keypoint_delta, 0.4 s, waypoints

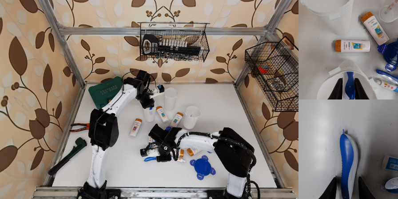R 40 872 308, -26 96 -4, -15 0 99, 35. L 6 750 567, 41 89 19, 39 1 -92, 19. Camera 887, -1 78 63, 100 1 0

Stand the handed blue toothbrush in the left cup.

R505506497505501517511503473 L502505500501502482488503509
